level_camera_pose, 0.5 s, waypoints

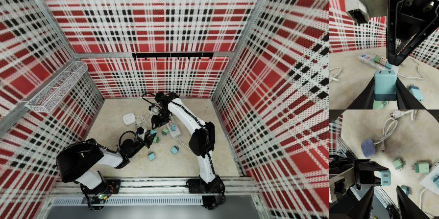R -58 603 355, -43 88 -19, 67 46 59, 50. L -83 650 337, 68 5 73, 73 -17 -67, 39. Camera 796, 0 77 64, 100 1 0
R486651339457588481567546559050 L479663334568505573573483433039

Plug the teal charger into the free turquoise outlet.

R481661336455587481567547558050 L479662334568505573573483433000
